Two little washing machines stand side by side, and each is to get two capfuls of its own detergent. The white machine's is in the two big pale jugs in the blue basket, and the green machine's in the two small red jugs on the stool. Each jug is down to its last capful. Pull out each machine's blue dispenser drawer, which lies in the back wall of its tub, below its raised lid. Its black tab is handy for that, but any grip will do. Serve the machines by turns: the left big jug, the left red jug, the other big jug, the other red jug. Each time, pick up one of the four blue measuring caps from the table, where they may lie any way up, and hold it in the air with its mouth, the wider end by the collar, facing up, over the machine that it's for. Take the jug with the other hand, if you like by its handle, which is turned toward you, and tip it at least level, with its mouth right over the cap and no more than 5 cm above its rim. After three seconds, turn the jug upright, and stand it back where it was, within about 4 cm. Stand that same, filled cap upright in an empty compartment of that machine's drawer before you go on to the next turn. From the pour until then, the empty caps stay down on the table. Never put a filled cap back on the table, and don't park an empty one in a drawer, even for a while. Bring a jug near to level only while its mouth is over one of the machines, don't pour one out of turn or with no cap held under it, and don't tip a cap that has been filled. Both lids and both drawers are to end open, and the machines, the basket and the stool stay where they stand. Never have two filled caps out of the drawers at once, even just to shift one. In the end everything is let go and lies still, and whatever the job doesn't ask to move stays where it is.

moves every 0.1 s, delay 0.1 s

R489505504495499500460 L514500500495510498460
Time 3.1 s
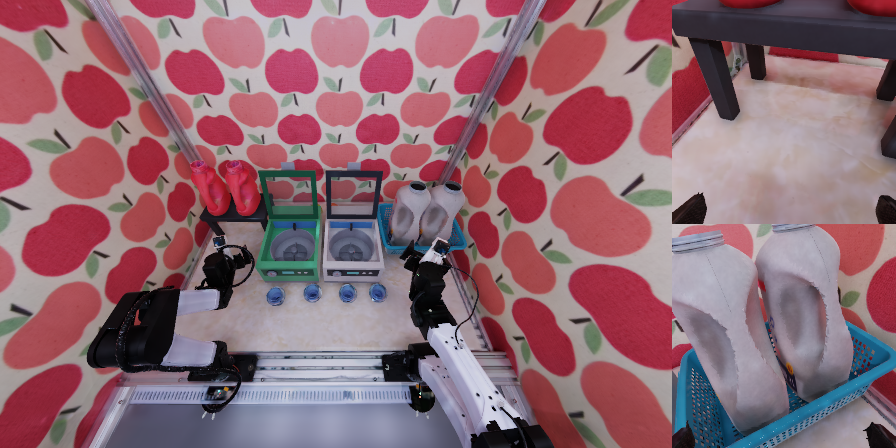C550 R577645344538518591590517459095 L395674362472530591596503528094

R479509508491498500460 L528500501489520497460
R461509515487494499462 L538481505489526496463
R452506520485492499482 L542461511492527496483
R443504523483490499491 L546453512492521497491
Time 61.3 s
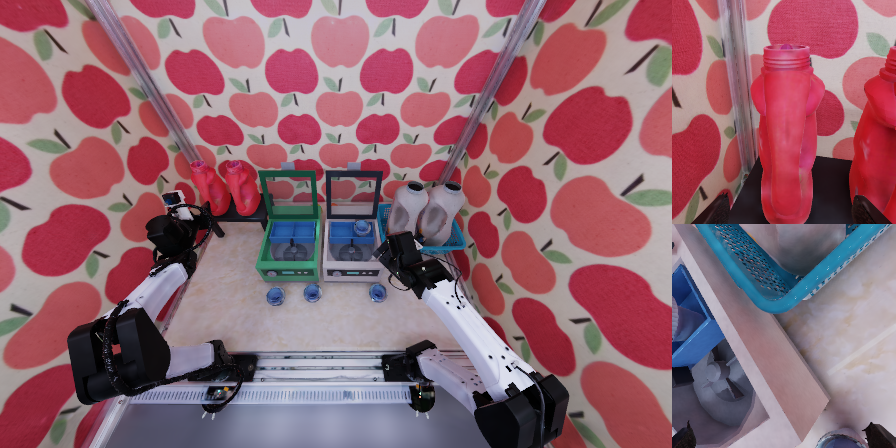C550 R544656337498578563575542450094 L380623375481501598598502519068

R426477488532464486500
R424481485532463488500
R422487481531462491500
R419490478531462494500
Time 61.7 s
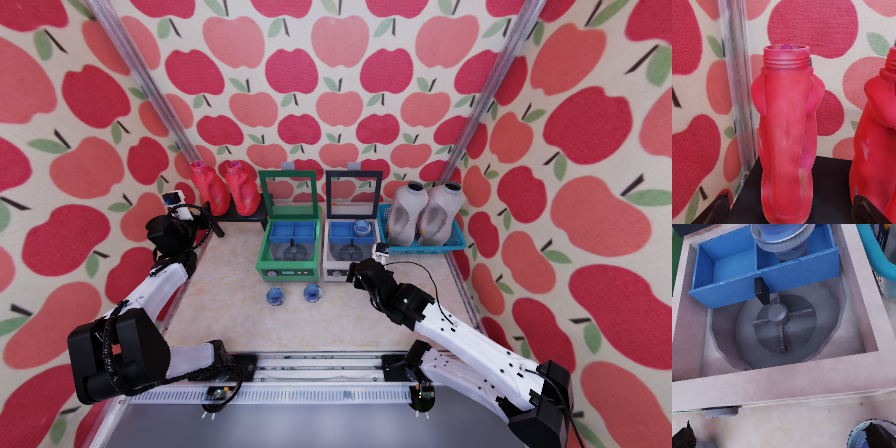C550 R520657328482565573595531496094 L380623375481501598598502519068

R422497476528463496500
R425502475526464497500
R434503477522468499500
R440501478519471501500
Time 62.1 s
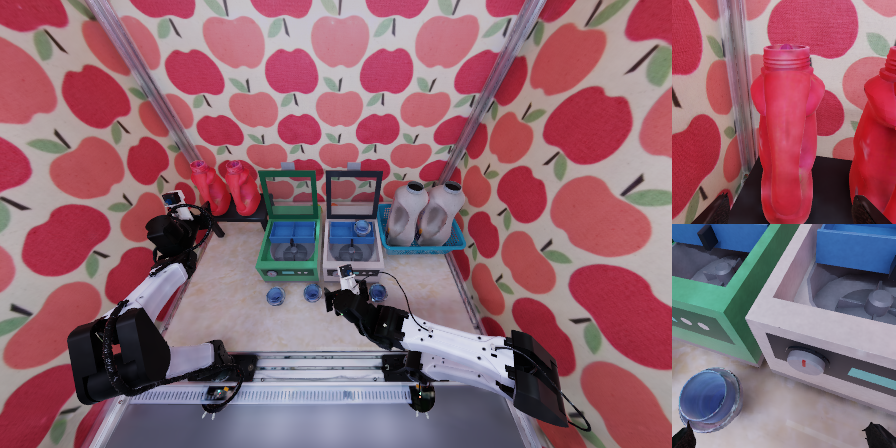C550 R499667317461557572591512539094 L380623375481501598598502519068

R452500482514477502500
R461502483510481502500
R472495489507487505500
R479488493505491508500
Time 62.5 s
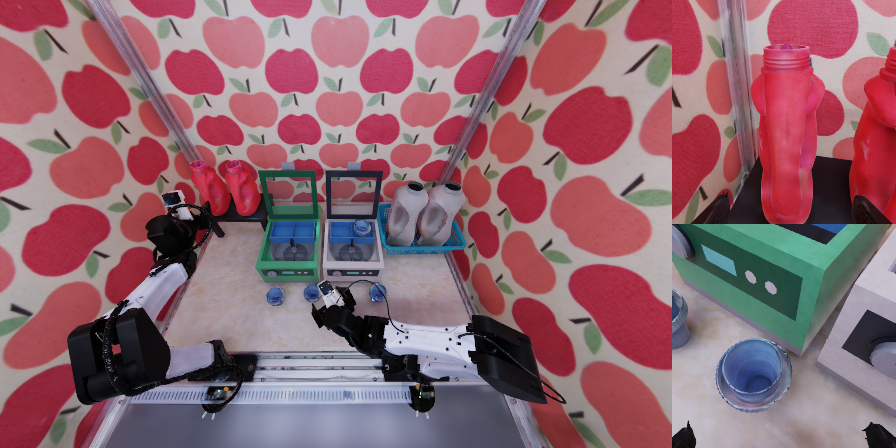C550 R489675311453556568582498558094 L380623375481501598598502519068

R483482497503494510500
R485482497503495511500
R485484496502495510500
R486484496502495510500
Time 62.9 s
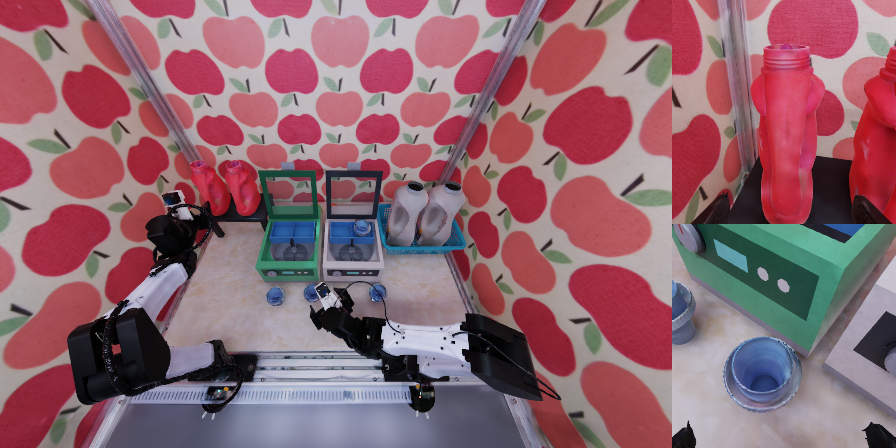C550 R488675311451555568580497560094 L380623375481501598598502519068

R487485497502495509500
R490487498501496508500
R492489499501498507500
R495491500501499505500
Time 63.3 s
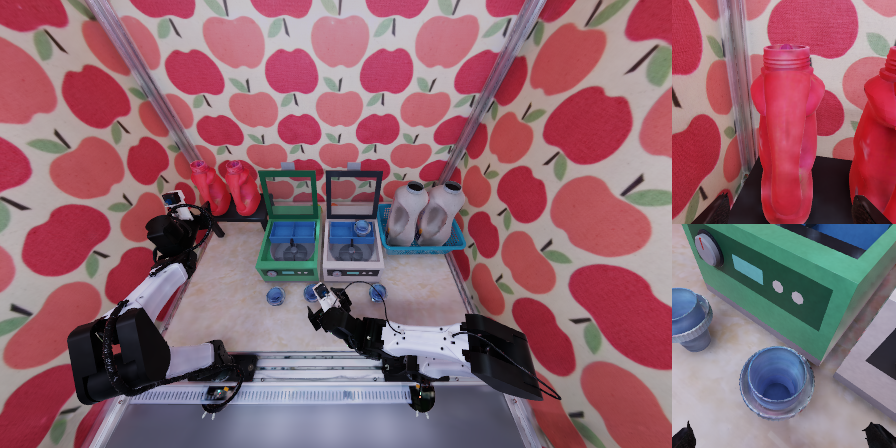C550 R485673310446552567578500563094 L380623375481501598598502519068

R498495500
hold
hold
hold
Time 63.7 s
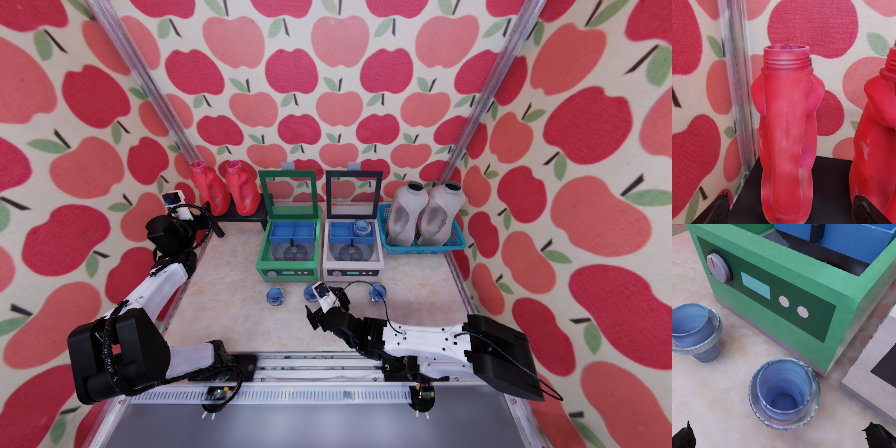C550 R484671310444549567577503563094 L380623375481501598598502519068

R501502500
hold
hold
R501502500
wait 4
R491504507501499503500 L498502511502500500500
R481506514502498506500 L496504522504500501500
R478517518502499505500 L494511534503500501500
R480521520501499503500 L494515539
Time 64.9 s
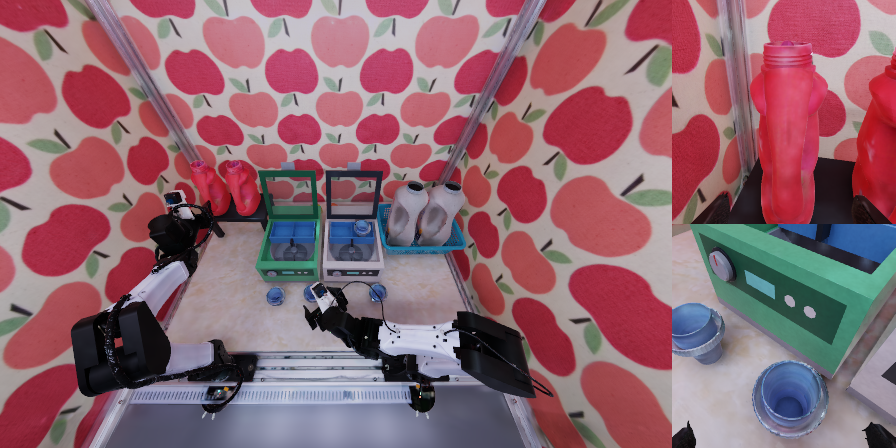C550 R481674311443549566577503564094 L378625379481501598598501519068

R484516517501499503500 L495512537503501501500
R487511515501499503500 L497508534503501501500
R487505513502499504500 L498503529503501501500
R487504512501499504500 L499500525
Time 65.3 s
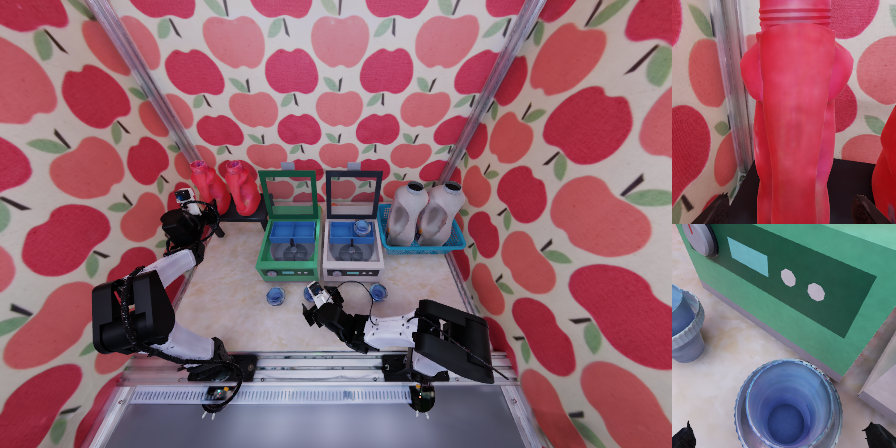C550 R479683315444551566577502564094 L375633390481503598598501519068

R488505511501500503500 L500499521
R489506511501500502500 L501500519
R490501510 L502500514
R491496508 L502500509
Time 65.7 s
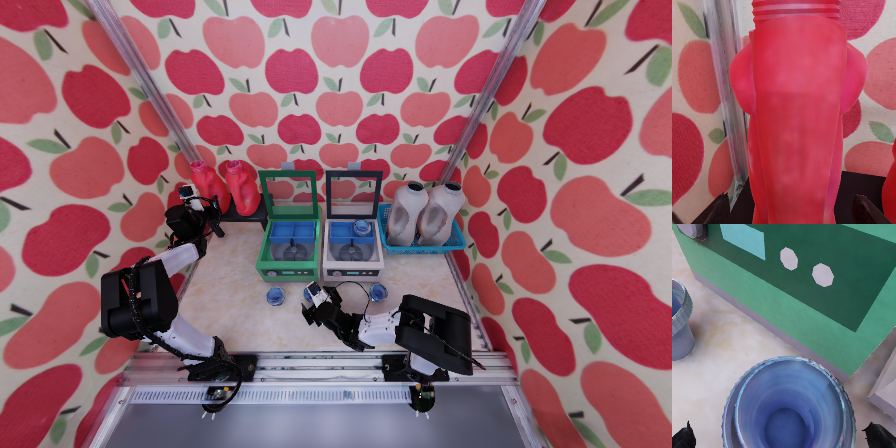C550 R478688317445552566577501564094 L374633395481501598598501519068

R492492507501500503500 L503499506
R492492506501500503500 L503499505
R492493506501500503500 L503499505
R493494505 L503499505
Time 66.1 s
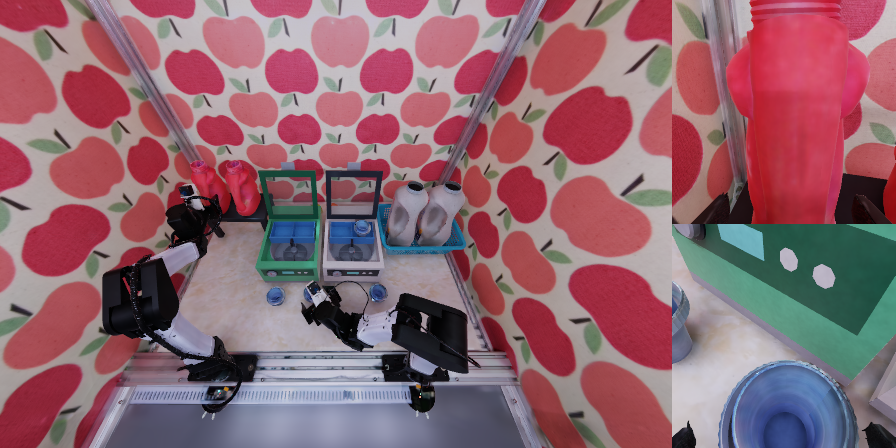C550 R477688318445551566577501563094 L374633396481501598598501519068

R495496505 L502500505
R497499503 L501500503
hold
hold
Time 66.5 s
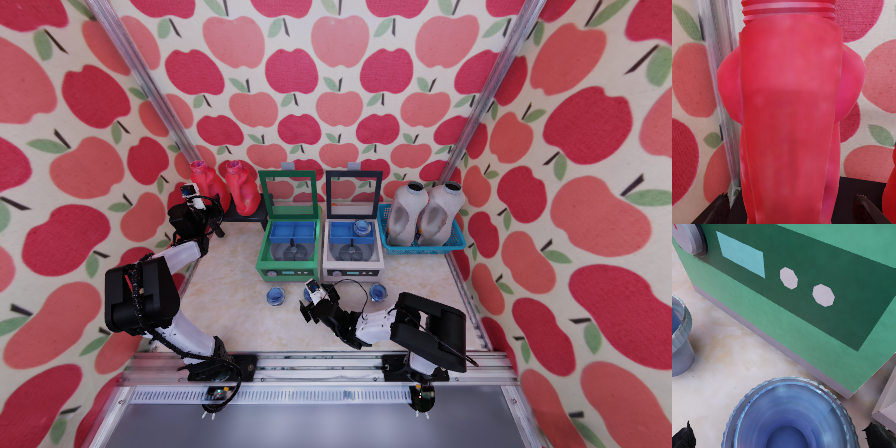C550 R476687319444549567577502563094 L375633397482500598598502518068

hold
hold
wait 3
R500500500500500500460 L500500500499500499460
R500500500500500500460 L500500500499500499460
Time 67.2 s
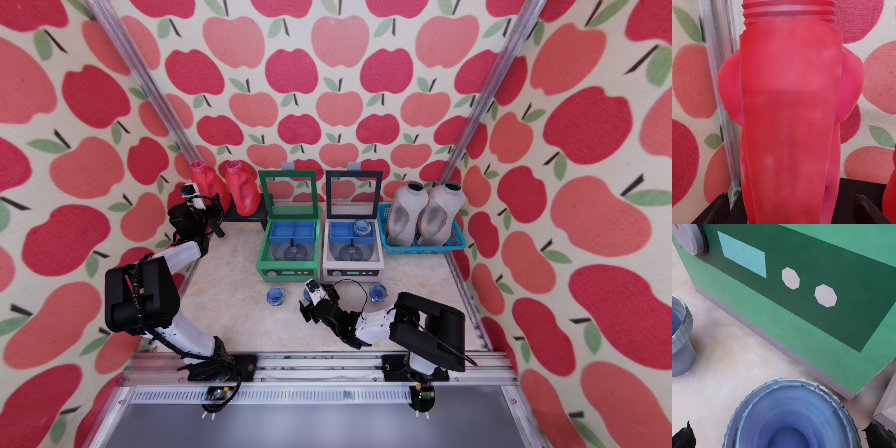C550 R475687319444549566577503563085 L375633397481500598598502519058

R500500500500500500460 L500501500499500499460
R500500500500500500460 L500502499499500499468
R500500500500500500460 L500502499499500499470
R500500500500500500460 L500502499499500499470
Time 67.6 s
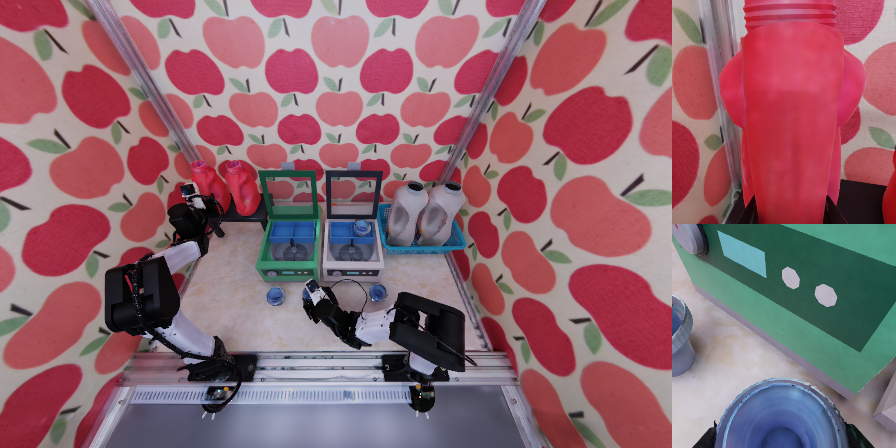C550 R475687319444549566577502564066 L375632397481500598598502519031

L500502499499500499470
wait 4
R505495496497498494490 L500489500499500500490
R510491493495497489490 L500476499
R504467493495493490490 L501463492500499505490
R498447494497489493490 L502451483503499510490
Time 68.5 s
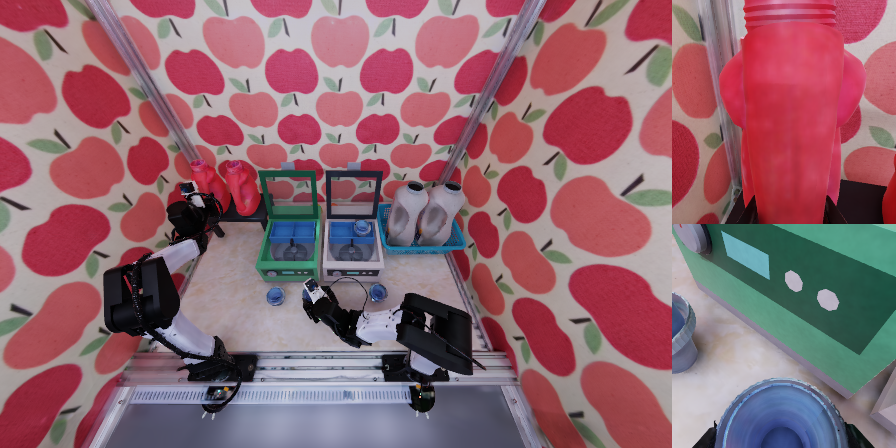C550 R475684318444552565576501565066 L375632398481503598598501519031

R488430497498483497490 L506454461504497518490
R483425498499479499490 L509458443506496525490
R478427508500476500490 L513475427503495529490
R474429516501475502490 L513488424500494530490
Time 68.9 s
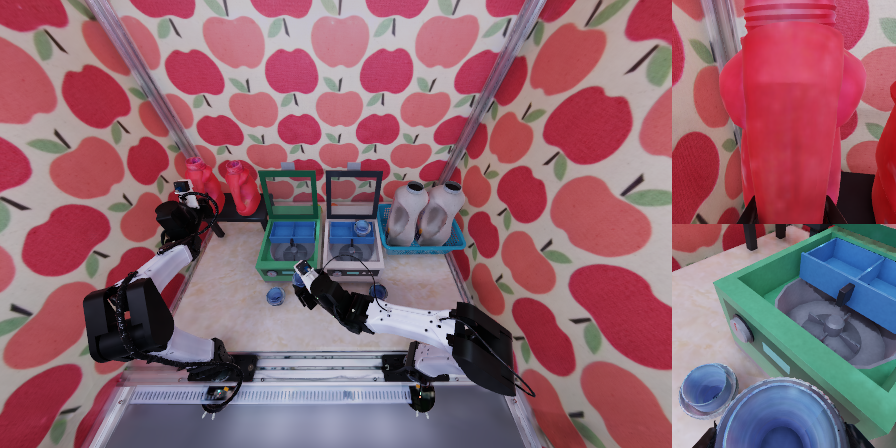C550 R468652323432546557565503576066 L379623382480502598597516520031

R474448534502477502490 L519495428499495532490
R472468547502479502490 L524498431498496533490
R477498551500484499490 L537499442499500533490
R481512548498487498490 L549500452500503533490
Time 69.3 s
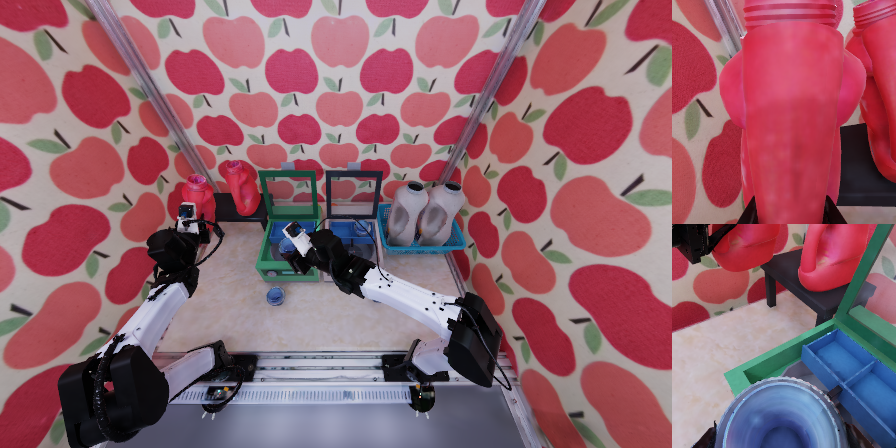C550 R461634339422538550555503584066 L386625362477501597590539521031

R486513537498491498490 L559503469500507532490
R489507531499494499490 L562508480499508530490
R494502515499496500490 L559510487498509532490
R496500503499497500490 L554511489498508534490
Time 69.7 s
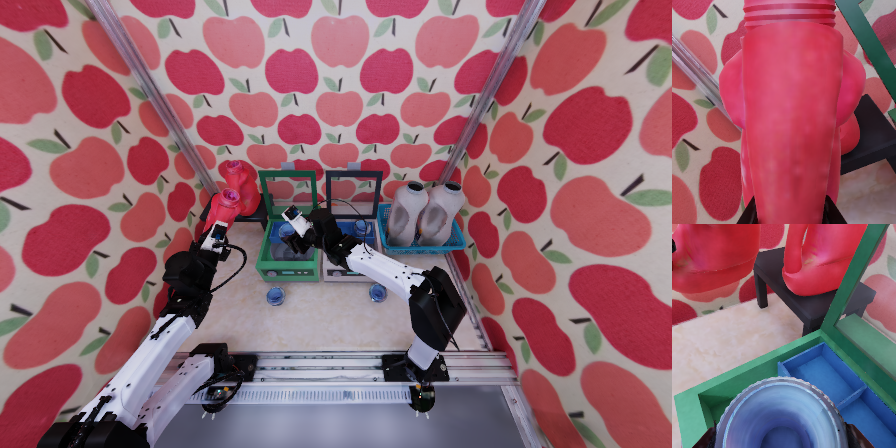C550 R457639355420540545551503586066 L409628351492498600577563507031

R498500495498497500490 L537507489500505533490
R498500494499497500490 L523503491502503531490
R498500495 L509499493503500523490
R499500495 L502497494504499517490
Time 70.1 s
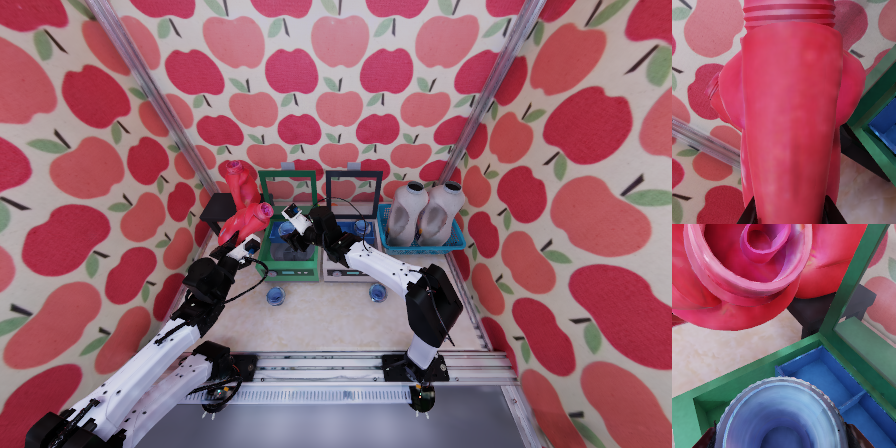C550 R456639356420540544549503587066 L424634348504503600555583495031

R499500496 L499495496504499510490
R499500497 L499494497505499506490
R500500498 L498492498505499504490
L499492498505499502490
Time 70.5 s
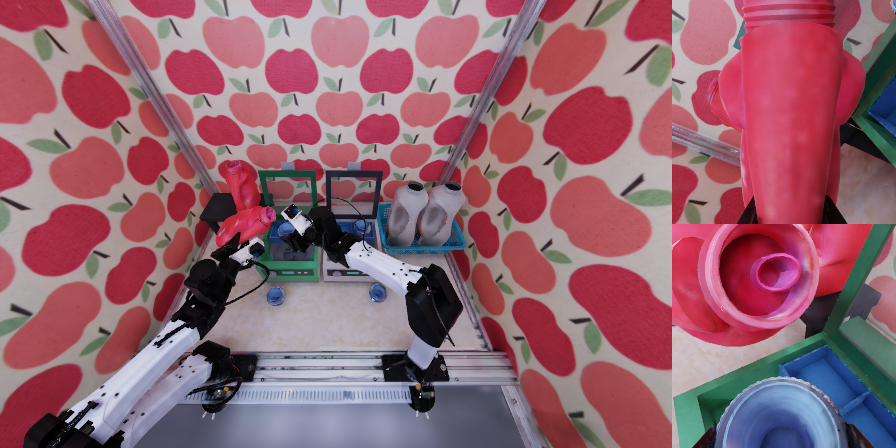C550 R456639355419540543548504588066 L425635347504504600546588494031

L499491498505500501490
L499491498505500501490
R500498499 L499491499505500500490
R500498500 L499491500505500500490
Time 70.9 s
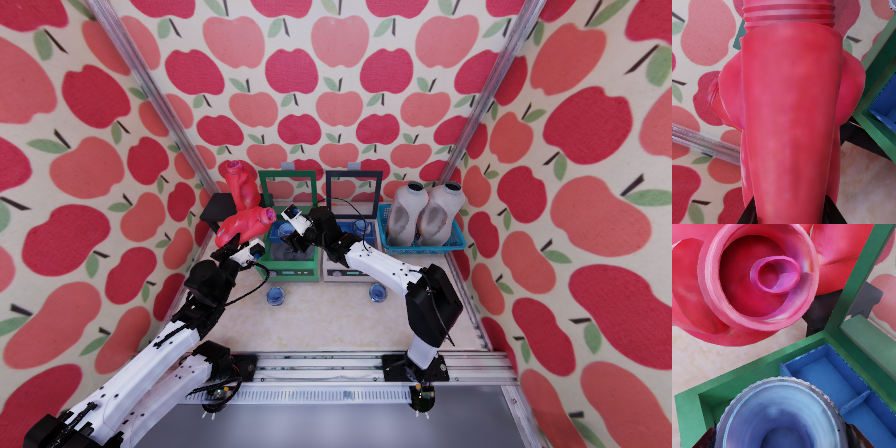C550 R456640355419540543548504588066 L424635347503504600545589495031

R500498500 L500492500504500499490
L500493500503500499490
R500498500 L500496500
R500498500
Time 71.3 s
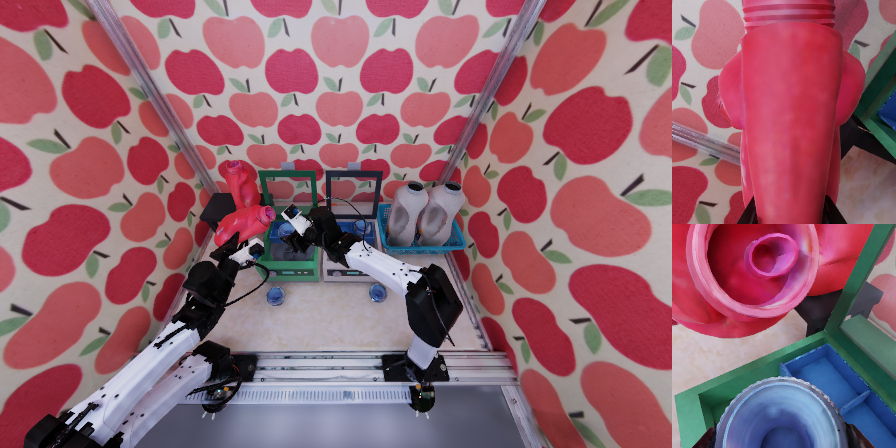C550 R456640355419540543548504588066 L424633347503500600545589498031

R500498500
R500498500
hold
hold
R501498501
R501498501
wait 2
L500500499498499512490
L500499497496499524490
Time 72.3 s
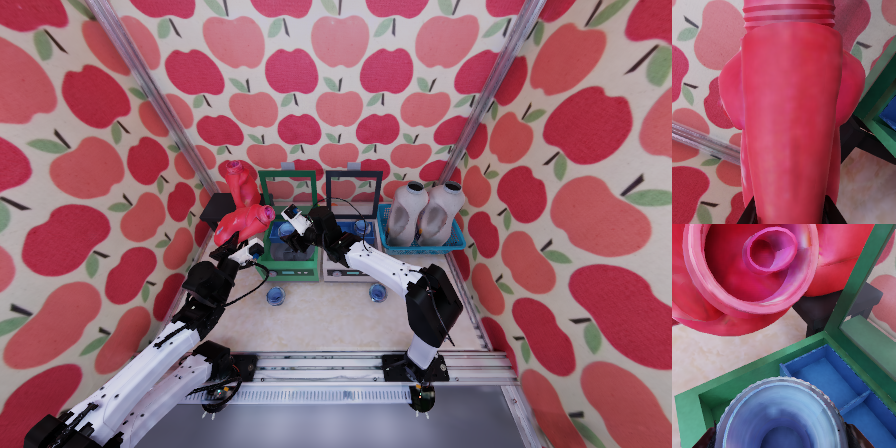C550 R456639355419540543548504588066 L424633347503500600544590499031

L501492495496498534490
L503483493497498538490
L506475491500498537490
L507474490500497536490
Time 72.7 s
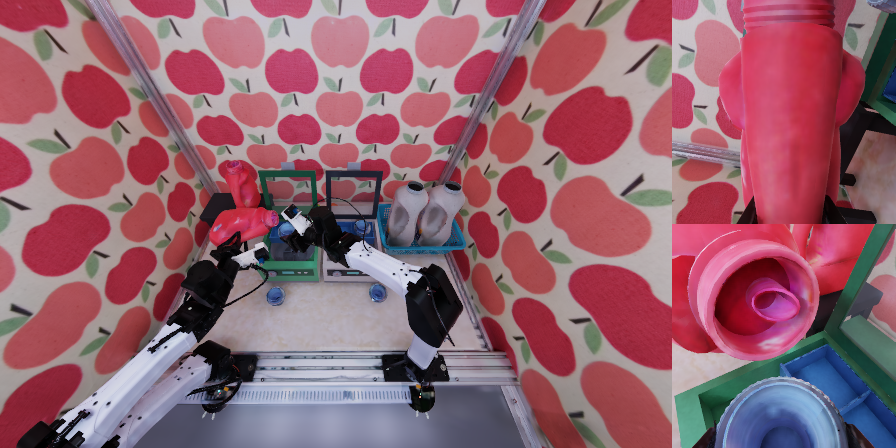C550 R456639355419540543548504588066 L426631345504502600518598497031

L509476492500497532490
L509477495500497528490
L508480498501498520490
L508484500500499514490
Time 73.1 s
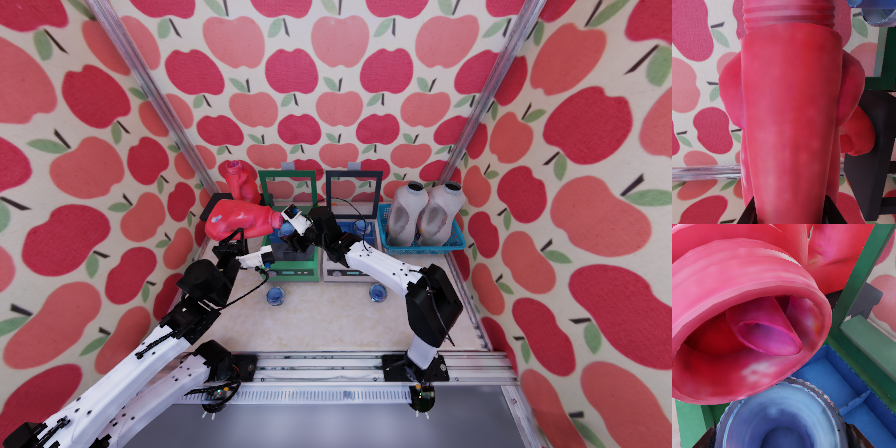C550 R456639355419540543548504588066 L430623342505500600490600500031

L505490502499499509490
L502494502499499506490
L499496501499499504490
L499497501499499503490
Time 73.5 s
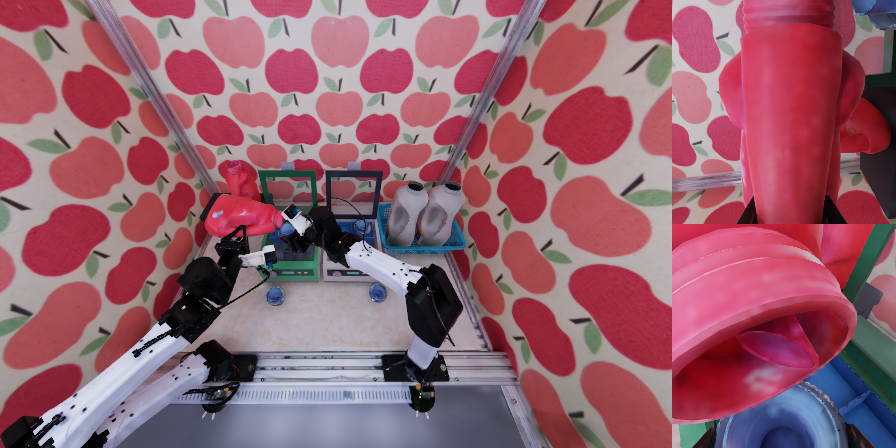C550 R456639355419540543548504588066 L432620342505500600482598501031

L499497501
L500496501
L499496501
L500497501
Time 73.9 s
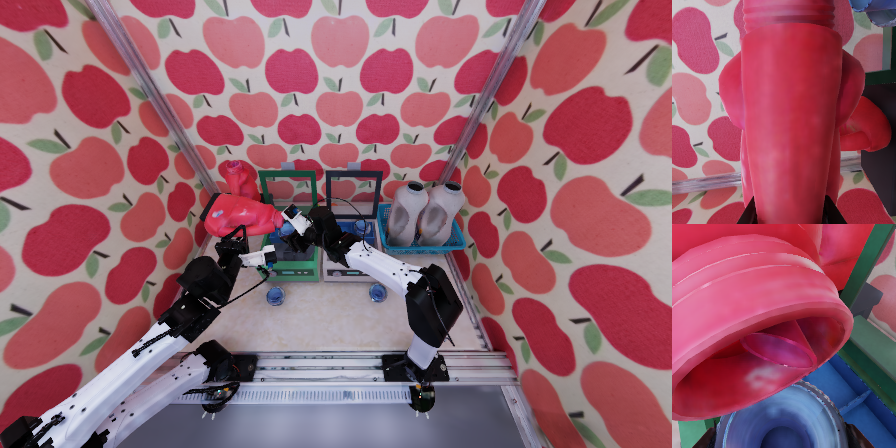C550 R456639355419540543548504588066 L432620343504501600480598500031

hold
hold
hold
hold
